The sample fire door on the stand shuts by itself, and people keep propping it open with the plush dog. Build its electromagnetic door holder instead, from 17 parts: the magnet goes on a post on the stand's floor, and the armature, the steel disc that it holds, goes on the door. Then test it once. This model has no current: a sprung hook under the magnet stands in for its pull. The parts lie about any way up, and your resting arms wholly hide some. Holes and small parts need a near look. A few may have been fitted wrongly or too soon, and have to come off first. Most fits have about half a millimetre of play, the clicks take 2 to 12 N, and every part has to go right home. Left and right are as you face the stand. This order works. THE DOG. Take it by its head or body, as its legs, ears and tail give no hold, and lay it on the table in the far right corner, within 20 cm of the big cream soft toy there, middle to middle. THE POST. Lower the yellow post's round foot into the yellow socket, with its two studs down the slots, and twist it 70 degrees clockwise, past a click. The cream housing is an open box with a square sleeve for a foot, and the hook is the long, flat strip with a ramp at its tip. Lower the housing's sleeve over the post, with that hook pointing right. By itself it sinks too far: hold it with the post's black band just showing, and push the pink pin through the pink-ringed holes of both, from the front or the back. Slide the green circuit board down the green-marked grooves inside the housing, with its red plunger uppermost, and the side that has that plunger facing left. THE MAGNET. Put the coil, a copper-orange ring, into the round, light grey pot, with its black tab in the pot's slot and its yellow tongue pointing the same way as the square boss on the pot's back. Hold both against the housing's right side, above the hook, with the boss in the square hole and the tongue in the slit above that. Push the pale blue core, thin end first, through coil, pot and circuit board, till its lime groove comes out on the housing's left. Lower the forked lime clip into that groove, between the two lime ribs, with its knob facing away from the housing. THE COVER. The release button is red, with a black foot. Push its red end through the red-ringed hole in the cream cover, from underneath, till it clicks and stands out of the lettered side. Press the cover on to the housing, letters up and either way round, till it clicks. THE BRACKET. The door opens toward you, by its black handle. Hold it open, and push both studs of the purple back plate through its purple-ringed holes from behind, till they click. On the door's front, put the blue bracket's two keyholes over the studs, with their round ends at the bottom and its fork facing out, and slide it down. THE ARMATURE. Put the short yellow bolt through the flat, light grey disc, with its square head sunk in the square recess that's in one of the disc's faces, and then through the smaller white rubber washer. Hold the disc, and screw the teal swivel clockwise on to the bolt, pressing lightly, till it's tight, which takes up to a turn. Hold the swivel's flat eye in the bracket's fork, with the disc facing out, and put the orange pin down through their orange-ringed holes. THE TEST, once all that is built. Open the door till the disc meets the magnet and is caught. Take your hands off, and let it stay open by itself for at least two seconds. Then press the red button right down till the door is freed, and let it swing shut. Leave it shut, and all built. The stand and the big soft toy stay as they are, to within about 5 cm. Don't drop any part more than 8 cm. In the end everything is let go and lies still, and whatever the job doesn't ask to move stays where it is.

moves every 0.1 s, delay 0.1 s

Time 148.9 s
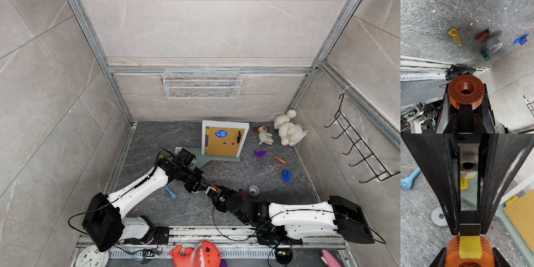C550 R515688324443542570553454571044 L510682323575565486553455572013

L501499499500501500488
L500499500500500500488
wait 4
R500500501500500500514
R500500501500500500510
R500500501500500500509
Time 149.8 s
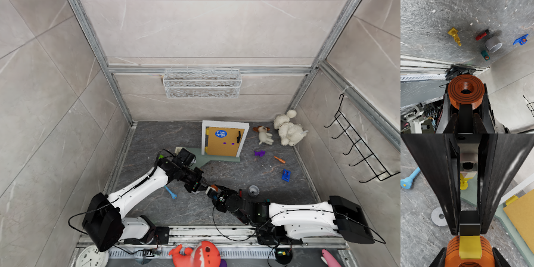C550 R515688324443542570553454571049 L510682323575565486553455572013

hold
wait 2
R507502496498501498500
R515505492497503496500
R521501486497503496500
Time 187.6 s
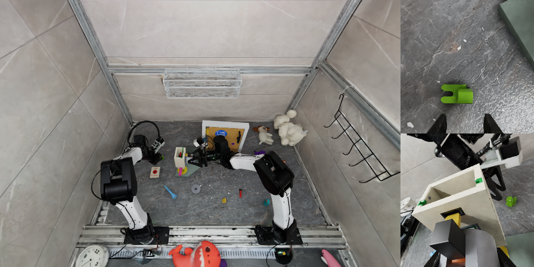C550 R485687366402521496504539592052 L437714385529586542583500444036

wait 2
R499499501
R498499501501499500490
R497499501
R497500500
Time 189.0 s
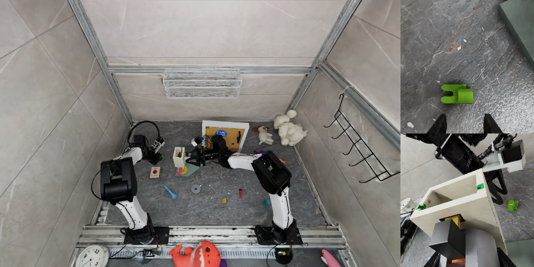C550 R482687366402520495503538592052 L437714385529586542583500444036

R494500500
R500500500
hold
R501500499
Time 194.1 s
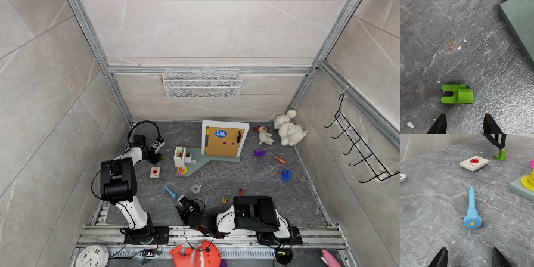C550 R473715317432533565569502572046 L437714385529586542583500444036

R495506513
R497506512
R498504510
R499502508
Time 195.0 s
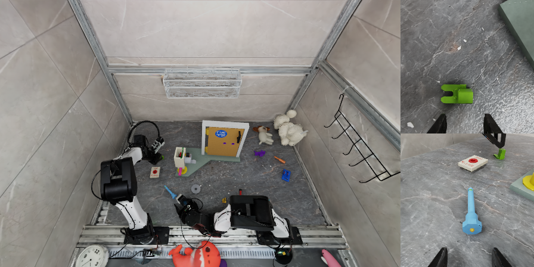C550 R472717319433533566571501571046 L437714385529586542583500444036

hold
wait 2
R499501502500500499500
R497502504
R495504507
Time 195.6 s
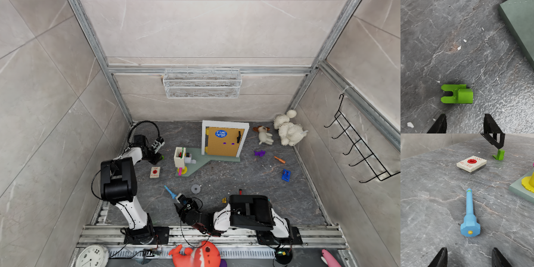C550 R471717320433533567571501570046 L437714385529586542583500444036

R494507508
R493509508499499497500
R492509506499498497500
R494508503499497497500
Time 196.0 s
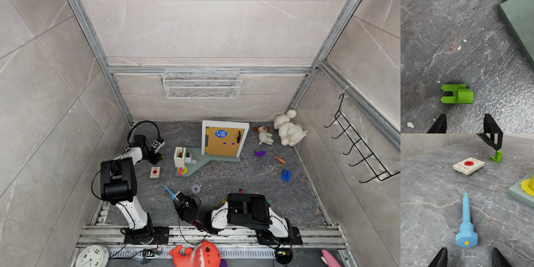C550 R469718324435533568572500569046 L437714385529586542583500444036

R495508502499497498500
R495508502499497498500
R494507502
R493504503
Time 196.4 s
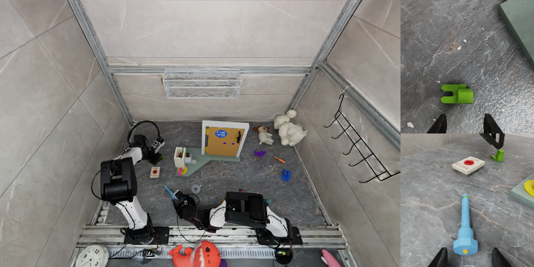C550 R468719326435533568572500569046 L437714385529586542583500444036

R492502502499498500500
R494502501
R497503499
R499505497
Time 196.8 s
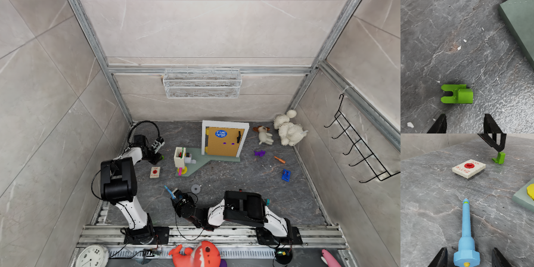C550 R466719327434532568572500569046 L437714385529586542583500444036

R499505497
R500505497
R499505497
R500505498
R500504498
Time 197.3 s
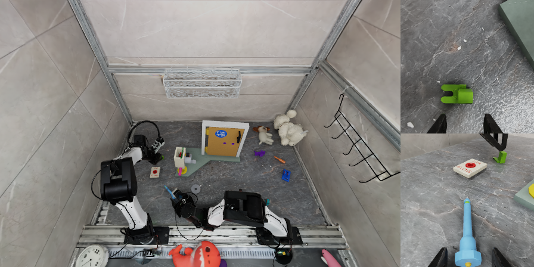C550 R466719327434533567572501570046 L437714385529586542583500444036

R500503499
hold
hold
hold
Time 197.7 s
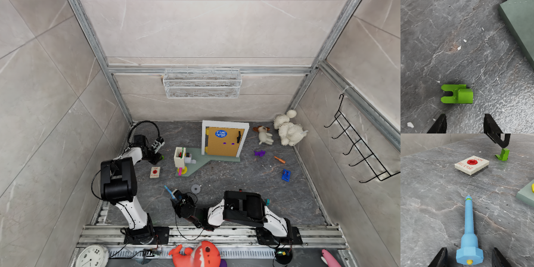C550 R465720326434534567571500571046 L437714385529586542583500444036

R501499500500501500460
R500499500500501501460
R500499500500500501475
R500499500500500500477
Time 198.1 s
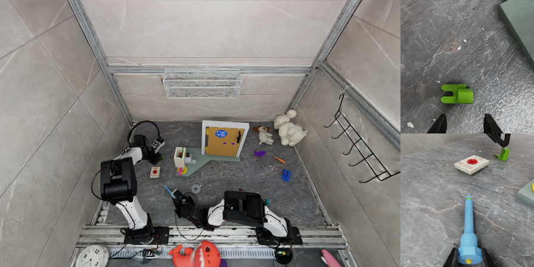C550 R466720326434534567571500571024 L437714385529586542583500444036

R500499500500500500477
R500499500500500501477
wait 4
R501492500500500500490
R501485500
R506480491500497497490
R511474482500494494490
R525467481501489492490
R533461483503485492490
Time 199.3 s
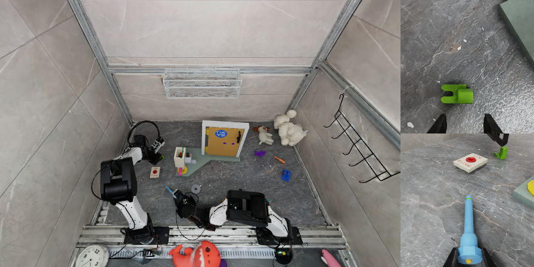C550 R469718325434537565570498572024 L437714385529586542583500444036

R538462484504481492490
R537466486504479493490
R532473490504480494490
R532477493505479495490
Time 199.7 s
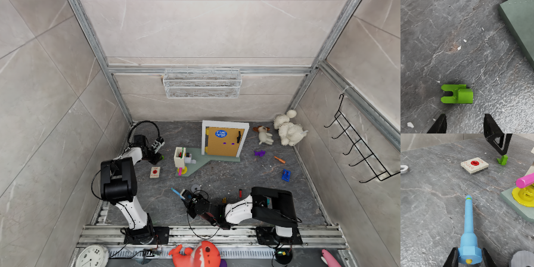C550 R481708322428541555557491582024 L437714385529586542583500444036

R533478494506478495490
R532479495506479496490
R531476499507478499490
R530476501507477500490
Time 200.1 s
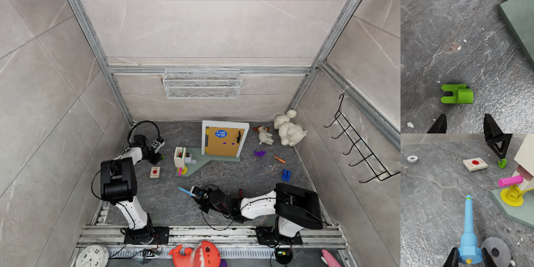C550 R492702324422543545543486589024 L437714385529586542583500444036

R528481501507478500490
R527481504508478501490
R525482505509477502490
R525483507509479503490
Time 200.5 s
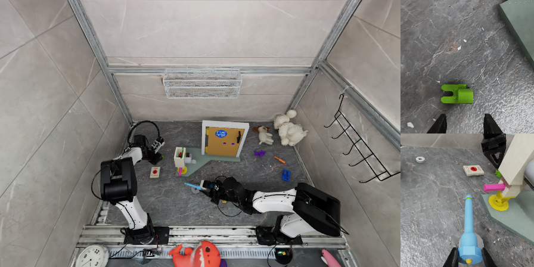C550 R502696330416540536530481593024 L437714385529586542583500444036

R522482510510480504490
R518481511511480505490
R516479516512480506490
R507480508510483505490
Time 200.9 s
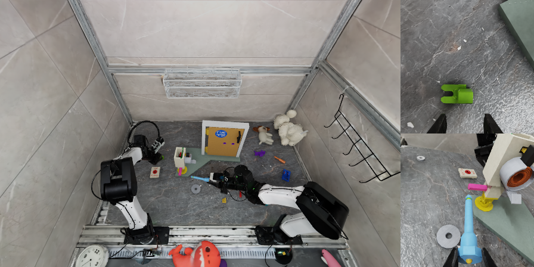C550 R511693339411535529521474594024 L437714385529586542583500444036

R505482512509484505490
R507485516509486505490
R512487525509487505490
R510488519508490504490
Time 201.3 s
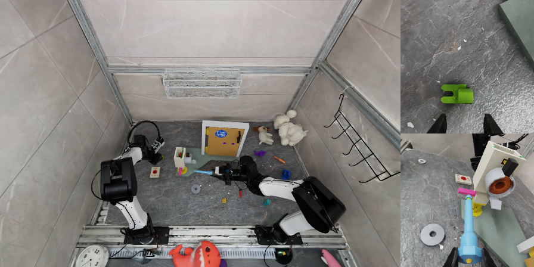C550 R515690348407529524514468594024 L437714385529586542583500444036

R503486518509491505490
R499486517509492505490
R498488521508493504490
R500488519507495504490
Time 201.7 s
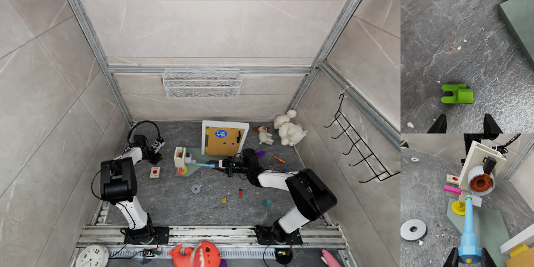C550 R518689357406525522511462592024 L437714385529586542583500444036

R493489511505496503490
R487492504502496502490
R485495501500497501490
R485495501
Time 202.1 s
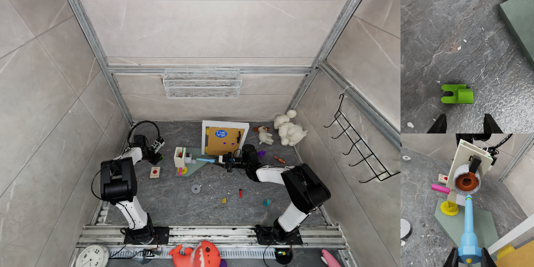C550 R517687362405523523512459590024 L437714385529586542583500444036

R487496500
R488496500
R488497499
R487496498499498501490
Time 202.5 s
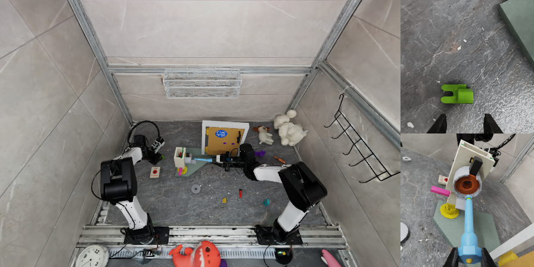C550 R515688363405523522510459591024 L437714385529586542583500444036

R487496498
R490495499
R493494499
R495494499
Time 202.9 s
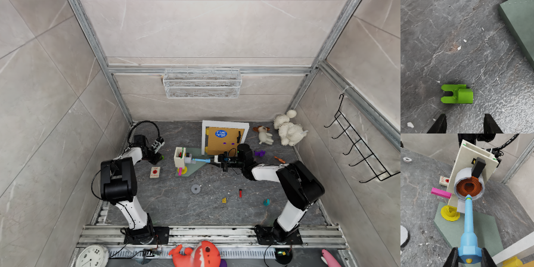C550 R512688363405524521510460591024 L437714385529586542583500444036

R495494499
R495494498
R495494498
R496495498
R497496499
R499498499
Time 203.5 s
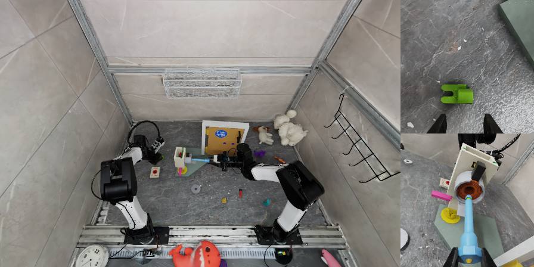C550 R511687363405523520509460591024 L437714385529586542583500444036

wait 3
R498499500
R497499501500499500490
R495499502
R495500503499499500490
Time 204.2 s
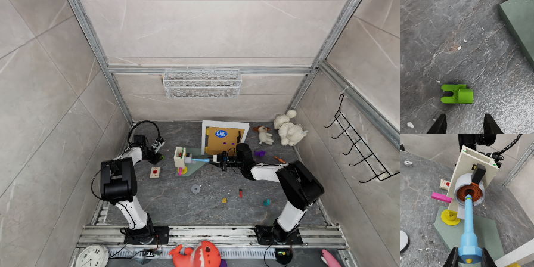C550 R510686363404522519509460591024 L437714385529586542583500444036

R497503502
R498506501
R500507500
R500507500
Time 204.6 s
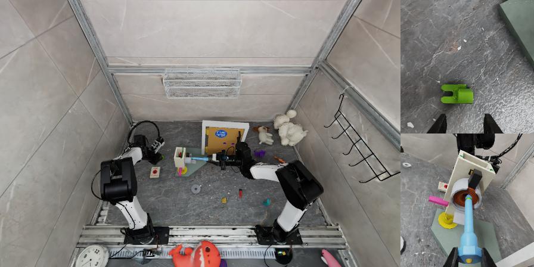C550 R509685363404521519509459591024 L437714385529586542583500444036

R500506499
R500506499
R500505499
R500504499
R500502499
hold
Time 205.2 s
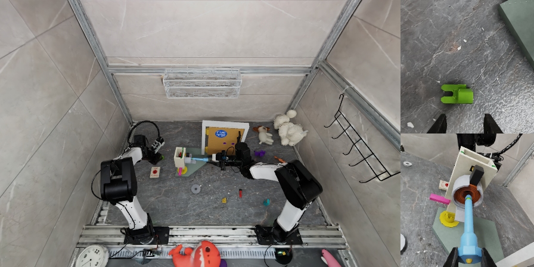C550 R509687363404523519509460591024 L437714385529586542583500444036

hold
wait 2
R499499500
R497499500
R496500500
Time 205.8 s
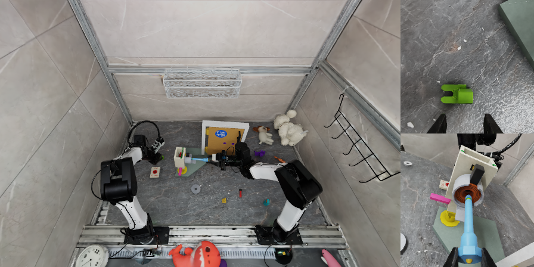C550 R509687363404523519509461592024 L437714385529586542583500444036

R495500500
R496501500
R497500501
R495500502
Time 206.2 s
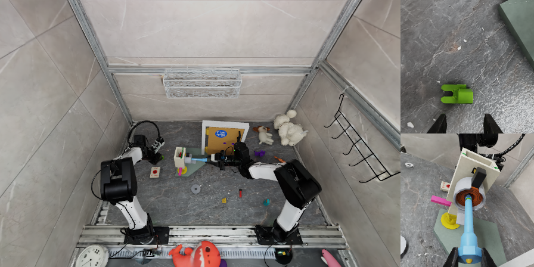C550 R508687363404523518508461592024 L437714385529586542583500444036

R493500503
R493501503
R493501503
R493501504
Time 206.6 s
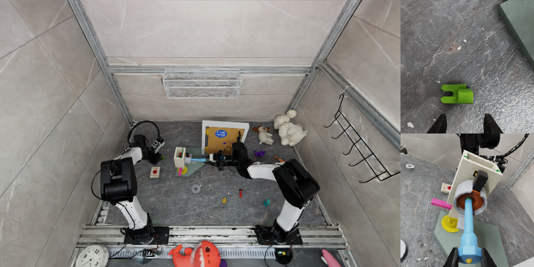C550 R506687363404523517507461592024 L437714385529586542583500444036

R492500504
R492500504
R492500504
R492500504
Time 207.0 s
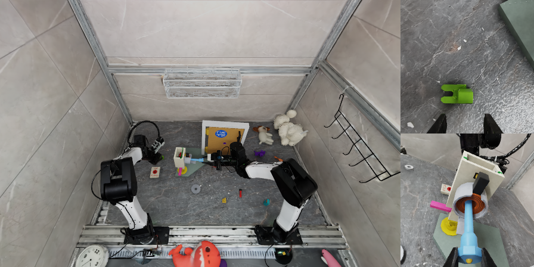C550 R503687363404523517507461592024 L437714385529586542583500444036

R491500503
R491500503
R491500503
R491500503
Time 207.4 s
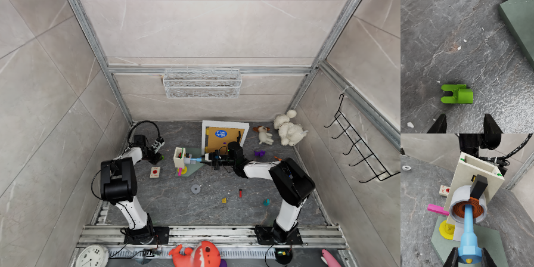C550 R500686363404523517507461592024 L437714385529586542583500444036

R491500503
R492501503
R492501503
R492501503
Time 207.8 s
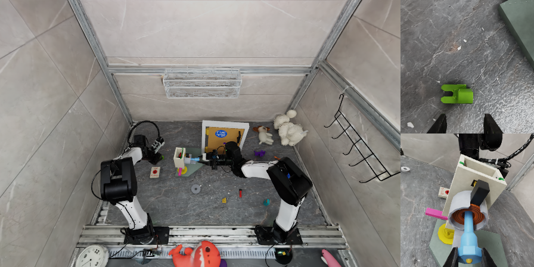C550 R498686364404523517507461592024 L437714385529586542583500444036

R491500503
R491500503
R491500503
R493501503
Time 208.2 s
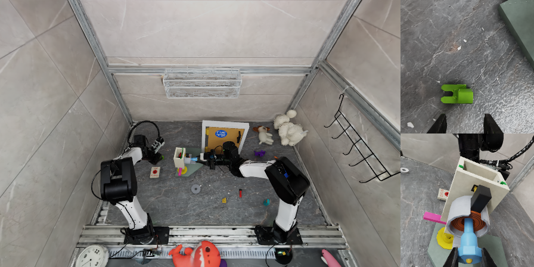C550 R495686364404523517507461592024 L437714385529586542583500444036

R494501503
R495501502
R495500503
R494500503
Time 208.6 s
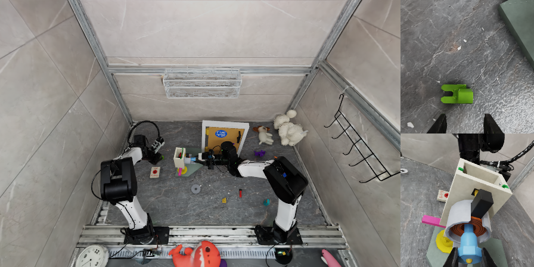C550 R493686364404523517507461592024 L437714385529586542583500444036

R494501503
R494501503
R495501503
R494500502
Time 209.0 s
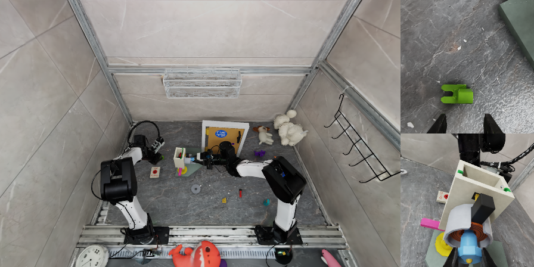C550 R491686364404523517507461592024 L437714385529586542583500444036

R494501503
R494500503
R494500502
R494501502500501501490
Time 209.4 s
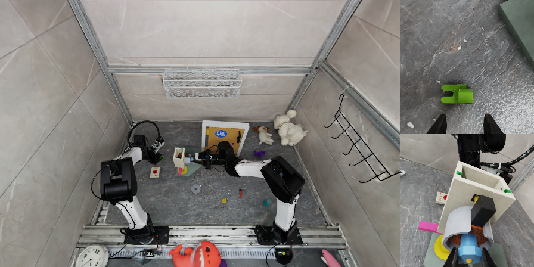C550 R489686364404523517507461592024 L437714385529586542583500444036

R496501502
R497501502
hold
hold
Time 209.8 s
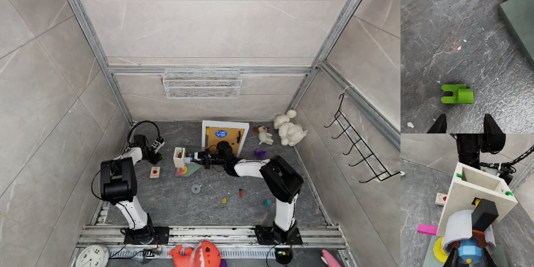C550 R488686365404523517507462592024 L437714385529586542583500444036

hold
R499500501501501500514
R499500501501501500512
R500500501501501500511
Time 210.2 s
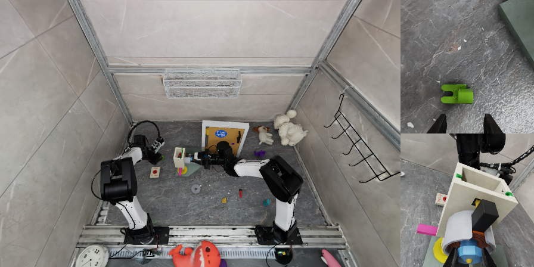C550 R488686365404523517507462592030 L437714385529586542583500444036

hold
R501499502
hold
R504499502
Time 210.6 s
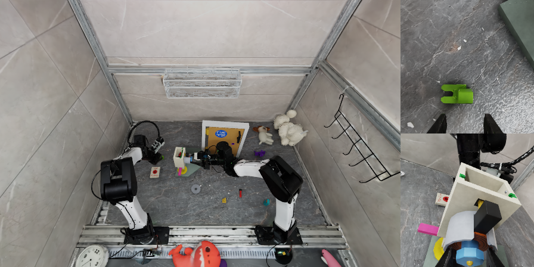C550 R488687365404523517508462592035 L437714385529586542583500444036

R507499503
R507499502
R510500501
R511500500
R513500500
R515499499
R515498497
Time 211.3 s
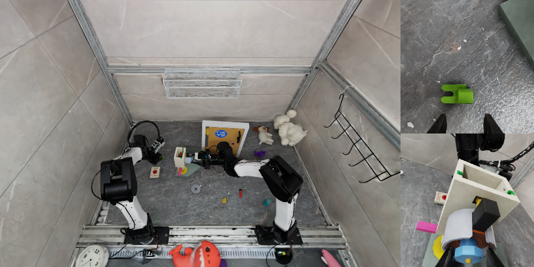C550 R489687365404523518509462592035 L437714385529586542583500444036

R513496496
R510493496
R507490496502498501500
R507490496502498501500
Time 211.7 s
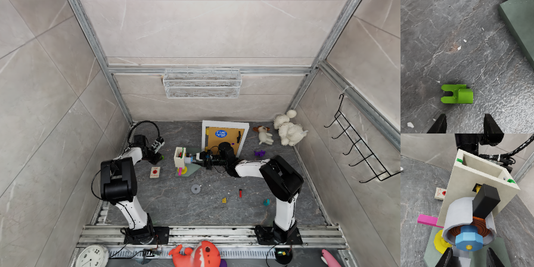C550 R491689365405524519509463592035 L437714385529586542583500444036

R507490496502498501500
R506491496
R504493497
R501498498
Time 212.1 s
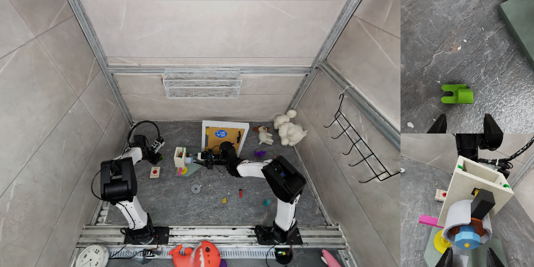C550 R492687365404522518508461592035 L437714385529586542583500444036

R501502499
R501504500
R501504500
R500503500
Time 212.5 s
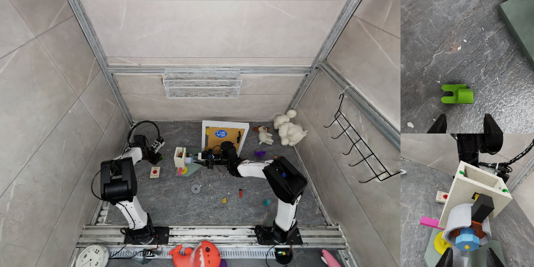C550 R492686364404522517507460591035 L437714385529586542583500444036

R500503500
R500502500
hold
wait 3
R500501501500501500473
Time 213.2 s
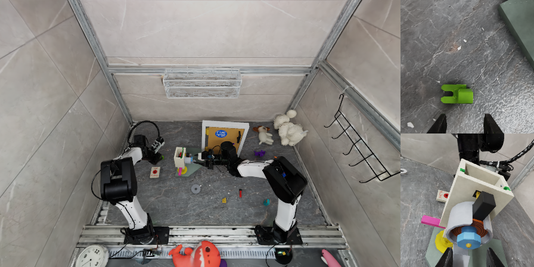C550 R493686364404523517507461592035 L437714385529586542583500444036

R500501501500501500473
R500500501500501500486
hold
hold
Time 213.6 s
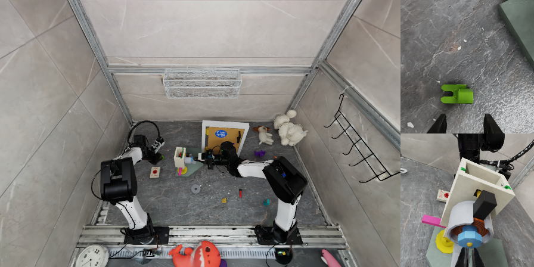C550 R493687364404523517507461592007 L437714385529586542583500444036

hold
R497501500
R495502498
R494503498500499501500
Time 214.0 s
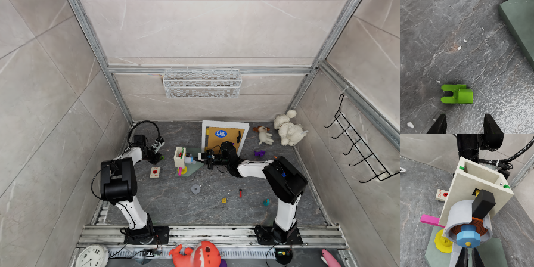C550 R493687365404523518508461592007 L437714385529586542583500444036

R493505499
R490505499
R488506499
R486507500
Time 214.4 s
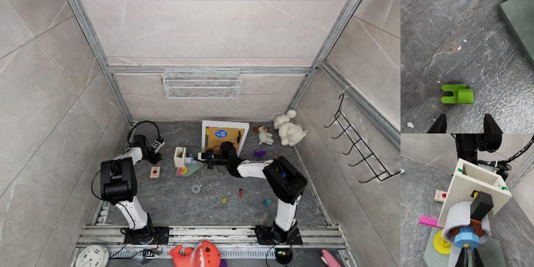C550 R492686365404522519508460591007 L437714385529586542583500444036

R485505501
R485502503
R484500504
R485501504
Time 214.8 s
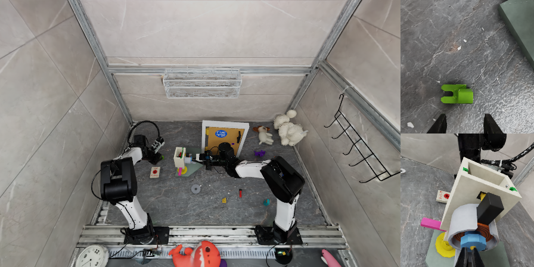C550 R490687364404523518508461592007 L437714385529586542583500444036

R486502504
R489504503
R491504502
R492505501
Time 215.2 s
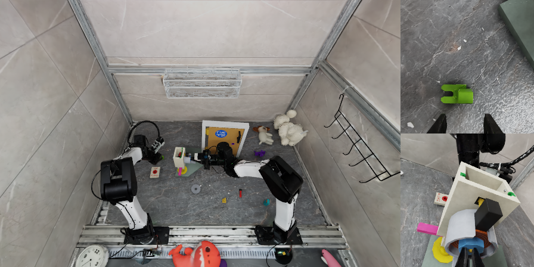C550 R488687365404522518508460591007 L437714385529586542583500444036

R492505501
R492504501
R493505501
R500500500500500500500
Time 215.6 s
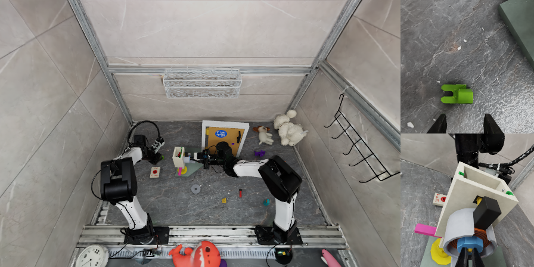C550 R488687365404522519509460591007 L437714385529586542583500444036

R500500500
R501500499
R502500499
R502499499
R503499499
R504499498
R505499498
R506498498
R507498498
R507498497
R507498497 L501501504
R506498497 L501502508501499501500
R506498497 L501504512
R507498497 L502506517502499501500
R506498498 L502509518
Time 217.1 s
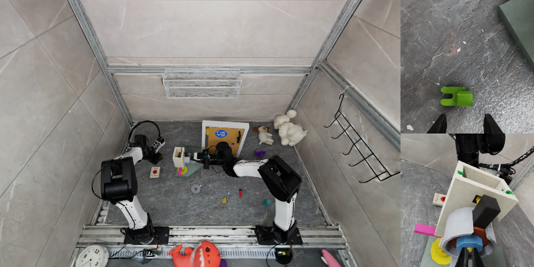C550 R488687365404522519509460591007 L438715386529586542582500443036

R504496498 L503511517
R502496498 L502512512
R501496499 L502511509
R501496499 L501510507500498501500
